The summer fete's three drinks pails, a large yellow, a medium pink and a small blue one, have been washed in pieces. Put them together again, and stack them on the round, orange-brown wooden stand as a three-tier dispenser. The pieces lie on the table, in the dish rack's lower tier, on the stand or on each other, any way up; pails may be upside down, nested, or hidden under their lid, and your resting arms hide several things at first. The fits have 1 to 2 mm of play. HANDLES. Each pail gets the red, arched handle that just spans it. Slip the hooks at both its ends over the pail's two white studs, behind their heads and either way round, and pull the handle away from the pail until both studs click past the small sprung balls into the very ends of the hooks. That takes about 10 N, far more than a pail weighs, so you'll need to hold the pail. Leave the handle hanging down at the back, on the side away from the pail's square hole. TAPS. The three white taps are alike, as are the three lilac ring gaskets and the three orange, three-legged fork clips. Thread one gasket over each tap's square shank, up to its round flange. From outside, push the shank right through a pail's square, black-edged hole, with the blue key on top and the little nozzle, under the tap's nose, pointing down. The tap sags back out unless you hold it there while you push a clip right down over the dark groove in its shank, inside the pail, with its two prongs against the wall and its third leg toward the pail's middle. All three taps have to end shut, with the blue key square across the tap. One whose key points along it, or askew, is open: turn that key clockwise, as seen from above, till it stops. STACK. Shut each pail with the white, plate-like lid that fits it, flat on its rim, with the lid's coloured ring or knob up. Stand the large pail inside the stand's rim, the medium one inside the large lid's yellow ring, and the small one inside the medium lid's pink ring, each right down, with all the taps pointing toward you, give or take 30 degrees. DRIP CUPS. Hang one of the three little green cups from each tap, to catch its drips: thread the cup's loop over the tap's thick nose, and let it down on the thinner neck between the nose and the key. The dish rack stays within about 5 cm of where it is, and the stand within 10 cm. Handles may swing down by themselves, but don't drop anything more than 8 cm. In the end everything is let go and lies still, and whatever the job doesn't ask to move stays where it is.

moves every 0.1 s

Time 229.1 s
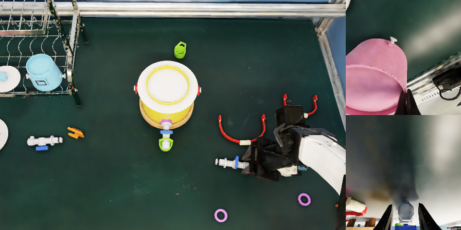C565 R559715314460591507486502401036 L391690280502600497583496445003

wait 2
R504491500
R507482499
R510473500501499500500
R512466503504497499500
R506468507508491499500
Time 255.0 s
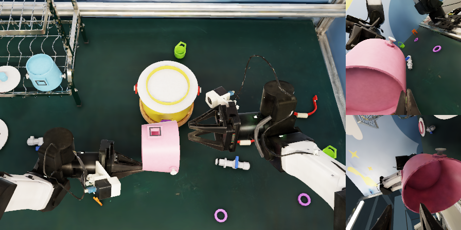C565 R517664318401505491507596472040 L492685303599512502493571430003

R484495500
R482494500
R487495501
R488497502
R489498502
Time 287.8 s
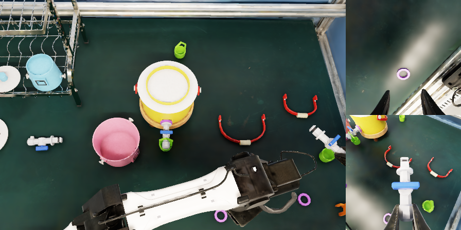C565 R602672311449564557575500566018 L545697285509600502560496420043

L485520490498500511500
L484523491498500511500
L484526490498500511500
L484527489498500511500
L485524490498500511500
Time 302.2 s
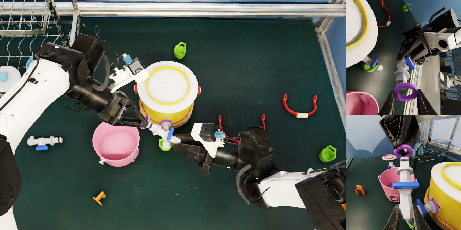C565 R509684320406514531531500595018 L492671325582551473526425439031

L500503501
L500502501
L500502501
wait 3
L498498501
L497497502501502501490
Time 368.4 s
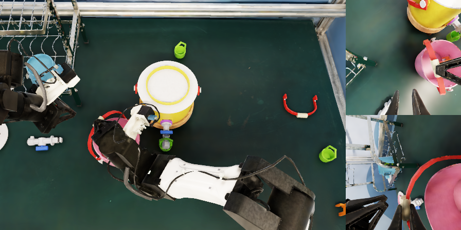C565 R462687333443541571536590477012 L447683337548582531567488427018

R501506498
R501508498
R501508498
R500506498
R499502499
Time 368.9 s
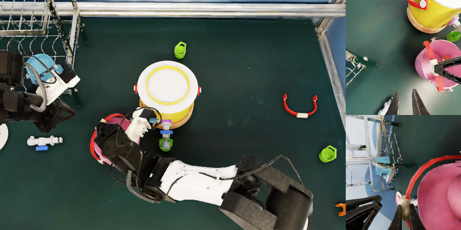C565 R463690332443541571536591477012 L446683337548582531568488427018

hold
hold
hold
hold
hold
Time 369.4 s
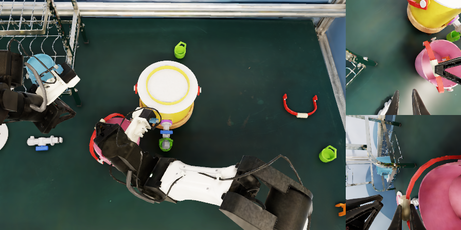C565 R463690332442540571535591478012 L446683337548582531568488427018

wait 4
R503501500501502499490
R505501499502504499490
R507500498503506498490
R509499498503507498490
R507498499502506499490
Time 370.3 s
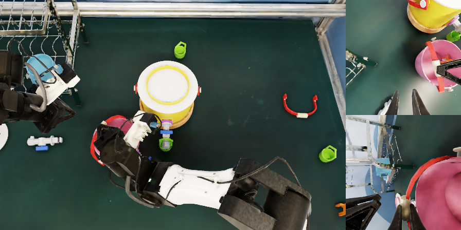C565 R464691331446539575536591479012 L446683337548582531568488427018

R506497501501504500490
R504496500501503500490
R502497497
R501497497
R501497498
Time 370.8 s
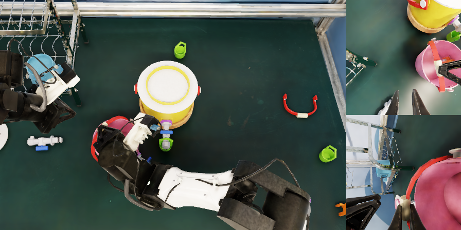C565 R465690330448539576537591479012 L446683337548582531568488427018

R503496498498499502490
R504495496497496502490
R506494495497494503490
R506490494496492503490
R507490496496493503490
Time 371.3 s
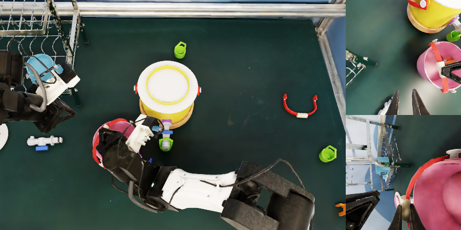C565 R466691328445539574537591479012 L446683337548582531568488427018

R508489499497494502490
R506490500498496502490
R505490501499497501490
R504490501
R505490501
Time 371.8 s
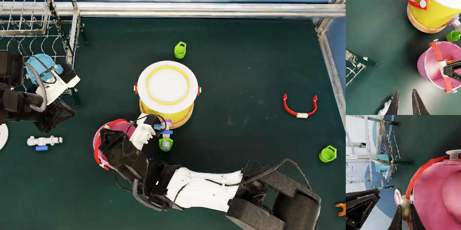C565 R466691328442540571537591479012 L446683337548582531568488427018

R505490502
R505490501
R504491502
R502493502
R501497502
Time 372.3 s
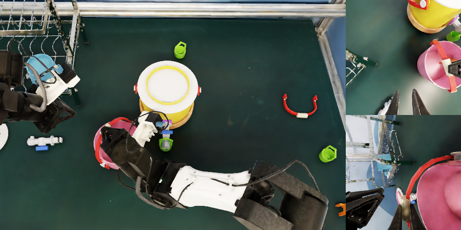C565 R467688328441540570536591479012 L446683337548582531568488427018

hold
hold
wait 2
R499494500
R497489500500500499490
R499487499503500503490
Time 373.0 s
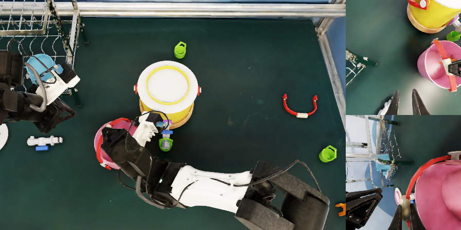C565 R468688328441541569538590478012 L446683337548582531568488427018

R500485498505500508490
R503485496509500515490
R506486494513500520490
R507485494515500524490
R506482494517500527490
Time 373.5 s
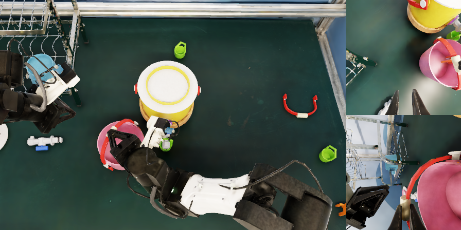C565 R471687326437529572527595485012 L446683337548582531568488427018

R503484495516500526490 L510504496500499500500
R503485495514500523490 L519508492
R502484496511500517490 L527512489501498500500
R500485497508500513490 L533509491503497500500
R499489497505500509490 L532507496505496500500
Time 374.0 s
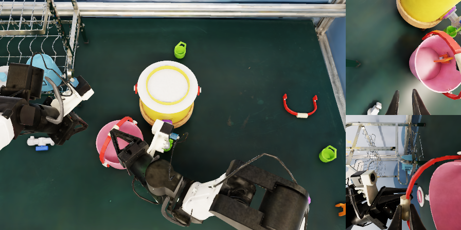C565 R473684325433505574505600498012 L453689331547584527567485428018

R499496497503500505490 L530506500506495499500
R499498497502500504490 L519501504505495499500
R498499497502500504490 L510496508505495499500
R499499498501500503490 L504491510506496499500
R499498499 L505497511505497499500
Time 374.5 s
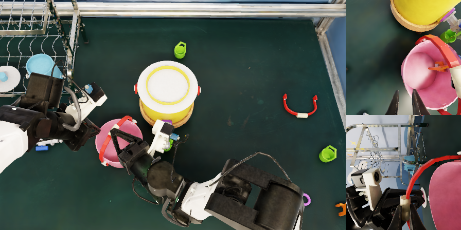C565 R473683326433501575502600500012 L461693330546583530570487430018

R499498498 L509503511504499499500
R499499498 L511507511503499499500
R499499498 L512511510
R498500498 L509510507
R498500498 L508509507
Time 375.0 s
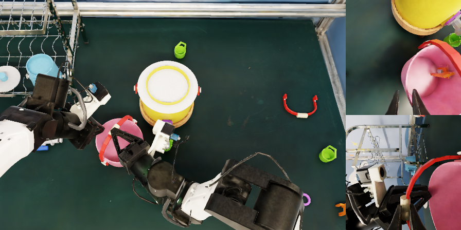C565 R473683326434501575501600500012 L462695332546583532571488430018

R499500499 L508507508
L508508508
L508509507
L508509507
L508510507
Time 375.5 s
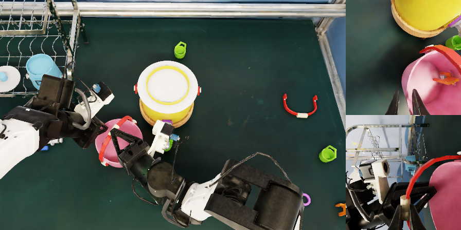C565 R473683325434501575501600500012 L464698334546583532571488430018

L507508506
L505506505
L504503504
L503503504
L503503504
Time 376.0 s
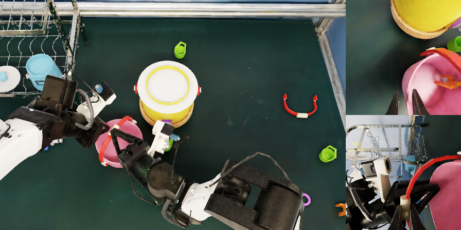C565 R473683325434501575501600500012 L465699335546582533571488430018

L502502503501500500481
L501502502501500500481
L500500502502500500494
L497500502
R501499501 L497500502
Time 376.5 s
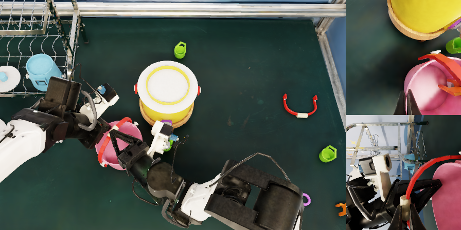C565 R472684325433501574501600499012 L467700334547582533570488430004

R501498501 L497499502
R501498501 L498499502
R501498501 L498499502
R501498501 L498498502
L498498501
L499499501
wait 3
R498501500501498498490
R496504500500497496490
R494506499500495494490
R492509499500493493490
R493509499500494493490
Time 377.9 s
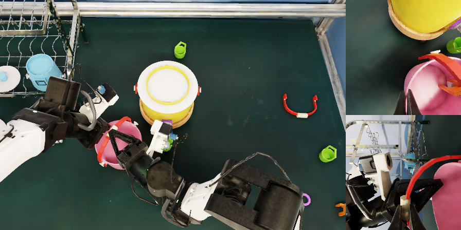C565 R472683325432501573503600501012 L467700335547582533570488429004

R494509499499495494490
R497509501498498495490
R499509502498499496490
R499509502498500496490
R499509502498499496490
R501509501498502496490
R503509500498505496490
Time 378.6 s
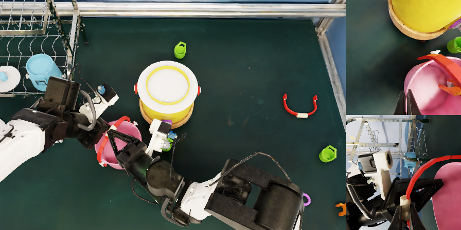C565 R471683325431501573504600502012 L467700335547582533570489429004

R505508499498507496490
R507508499498509496490
R506508498498507496490
R504508497498506496490
R503508498498505496490 L497500501
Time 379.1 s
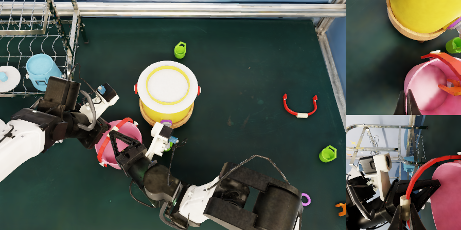C565 R472684324436502577505600501012 L467699335548581533569488429004

R502506498499503497490
R501506498499501497490
R501506499499501497490
R501506499499501497490
R501506499499501497490
R501506499499501497490
R501506499499501497490
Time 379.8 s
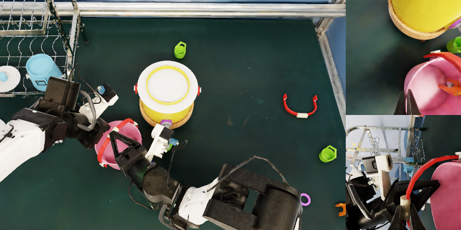C565 R473684324437502578505600501012 L467700334547582533570488430004

R501506500499501497490
R501505500499501497490 L501499501
R501505501499501497490 L501498502
R501505501499500497490 L501498502
R501505501 L501498502
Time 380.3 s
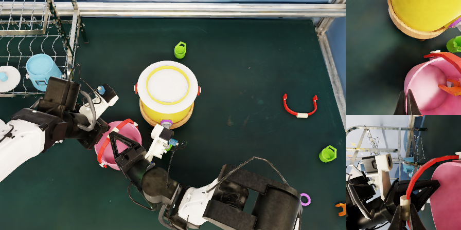C565 R472684324438502578505600501012 L466700334547582532570488430004

R502505501 L501498502
R502505500 L500498502
R501505500 L500499502
R501504500 L500498502
R501504500 L500499502
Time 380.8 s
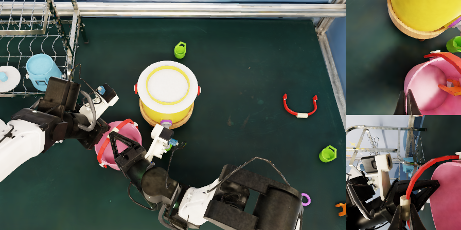C565 R472684324438503578506600501012 L467700334547582532570488430004

R501504499 L500499502
R500504499 L500499502
R500504499 L500499502
R500497499500500501490 L498501499499500501496
R499489499501500503490 L496503496498500502496
R499484500502500504490 L495506495497500503496
R499479501503500505490 L493509493497499504496
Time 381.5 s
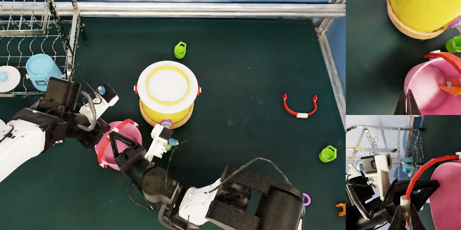C565 R473684324438504578507600500012 L467700334547582532570488430004

R499475501503500507490 L491512492496499505496
R499470500504500509490 L490515491495499507496
R498466500505500510490 L489515491495499507496
R498461501505500512490 L489515491495499507496
R498456501506500514490 L489516491495499507496
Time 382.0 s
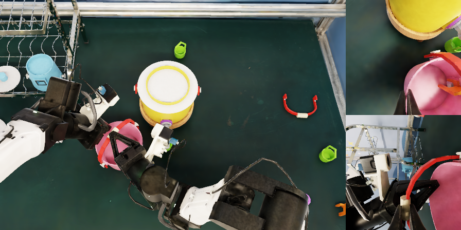C565 R473683324438505578509600500012 L467699334547582532570488429004

R498452501507500515490 L489516491495499507496
R497452501507500516490 L488516492495499507496
R497453501507500516490 L488517492495499507496
R497453501507500516490 L488517492495499507496
R497453501507500516490 L488517492495499507496
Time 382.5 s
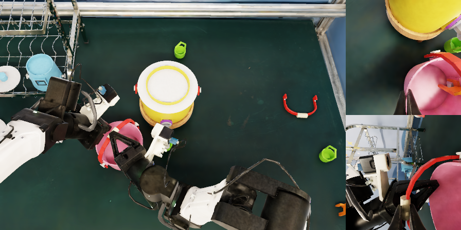C565 R473683324438506578509600500012 L467699334548582532570488429004

R497453501507500516490 L488517492495499507496
R497454502507500516490 L488517492495499507496
R497455502507500516490 L487518492495499507496
R498457501507500516490 L487520492494499507496
R498459501507500516490 L487521491494499508496
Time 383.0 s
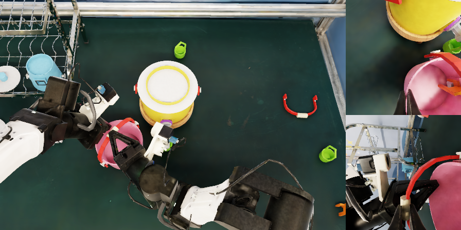C565 R473682324438506578510599500012 L467698334548581533570488429004

R498460501506500516490 L488521491494499507496
R498460501506500516490 L488521491494499507496
R499461501506500516490 L488522491493499507496
R500479500504499511490 L491522489492499507496
R501485499503499509490 L491523488492499507496
